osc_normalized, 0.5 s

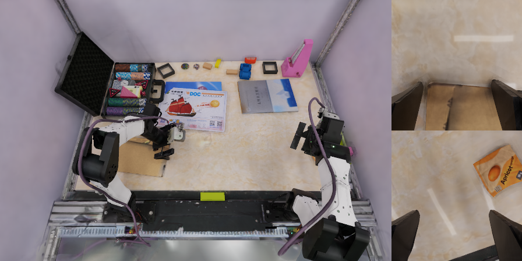R 220 -382 122, 58 -23 -78, -38 -93 0, 88. L 268 167 19, -3 -57 -82, -100 2 2, 88. Camera -158 27 953, 48 2 -88, 0 -100 -2

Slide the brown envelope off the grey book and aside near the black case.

[0.000, 0.000, 0.000, 0.000, 0.000, 0.000, -1.00, 0.020, 0.281, 0.001, 0.007, -0.021, 0.011, -1.00]
